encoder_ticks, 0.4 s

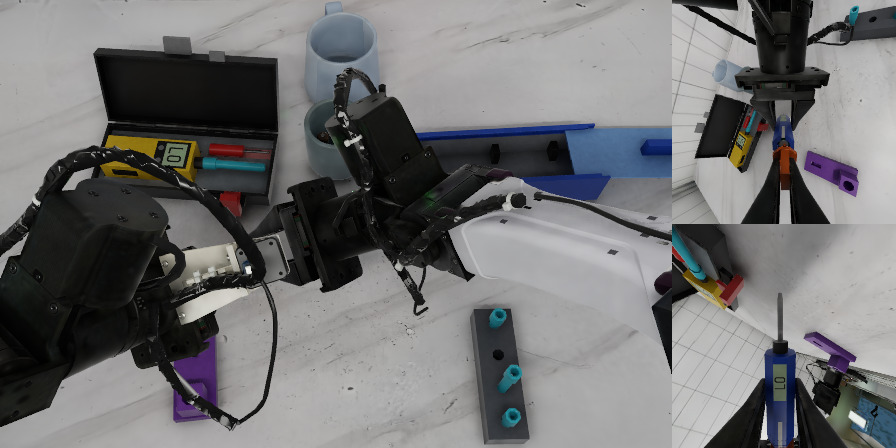R joints 39 110 69 -6 -39 111, 302 79 100, 1 82 -57, -83 -31 -47, 28. L joints -41 63 48 -32 -5 39, 249 112 168, 56 -37 -74, -83 -31 -47, 8. Camera 10 -4 703, 47 1 -88, 0 -100 -1
2495,3305,2838,1984,1601,3315,28,1582,2764,2590,1678,1990,2492,8

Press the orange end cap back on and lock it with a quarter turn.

2495,3305,2838,1984,1601,3315,23,1594,2771,2581,1702,2007,2498,1
